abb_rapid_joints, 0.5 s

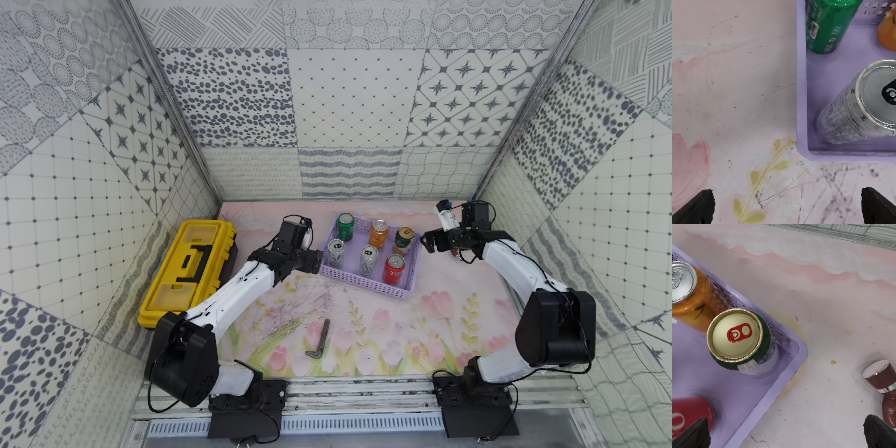R joints -2 88 65 -26 -14 -13, 418 -264 167, 62 25 -74, 33 -94 -5, 87. L joints -26 79 58 -28 -5 -3, 352 158 165, 60 -21 -78, -33 -95 0, 83. Camera -117 76 891, 63 -2 -77, -2 -100 1
T_ROB_R: MoveAbsJ [-1.7,87.8,65.0,-26.3,-14.4,-13.0], vmax, fine, tool0;
T_ROB_R: g_MoveTo 87.4;
T_ROB_L: MoveAbsJ [-26.0,79.2,58.1,-28.1,-4.7,-3.4], vmax, fine, tool0;
T_ROB_L: g_MoveTo 83.2;

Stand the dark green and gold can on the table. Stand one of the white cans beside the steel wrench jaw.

T_ROB_R: MoveAbsJ [6.0,103.6,95.1,-52.4,-12.9,-23.1], vmax, fine, tool0;
T_ROB_L: MoveAbsJ [-32.8,90.7,82.4,-45.0,-1.8,0.1], vmax, fine, tool0;
T_ROB_L: g_MoveTo 82.9;
